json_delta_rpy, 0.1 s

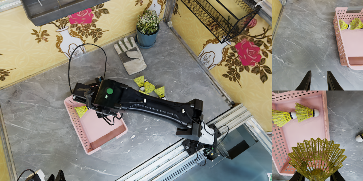R 323 30 171, 17 10 -98, -8 -99 -11, 40. L 185 303 173, 74 0 -67, 0 -100 0, 30. Camera 155 -3 754, 29 -17 -94, -48 -88 1

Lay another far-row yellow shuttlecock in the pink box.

{"right": {"position": {"x": -10.2, "y": 16.9, "z": -6.8}, "rotation": {"roll": 1.0, "pitch": -0.8, "yaw": 11.0}, "grip": 0.39}}
